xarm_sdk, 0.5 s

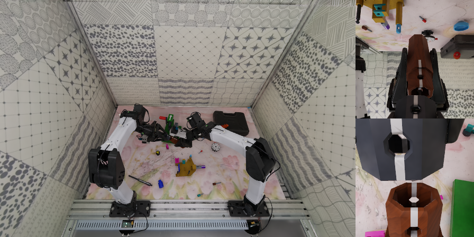R 310 68 152, 1 73 -69, 100 -3 -1, 32. L 307 134 221, -1 -81 -58, 100 0 -1, 34. Camera -116 76 888, 64 -1 -77, 0 -100 2
right.set_servo_cartesian([310.3, 68.2, 152.4, -178.8, -46.6, 87.6])
right.set_gripper_position(302)
left.set_servo_cartesian([307.3, 134.5, 220.6, -178.9, 54.5, 90.9])
left.set_gripper_position(318)

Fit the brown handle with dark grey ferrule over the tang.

right.set_servo_cartesian([310.8, 76.6, 158.1, -179.9, -49.8, 89.6])
right.set_gripper_position(0)
left.set_servo_cartesian([308.9, 133.6, 222.2, -179.4, 54.7, 90.4])
left.set_gripper_position(0)
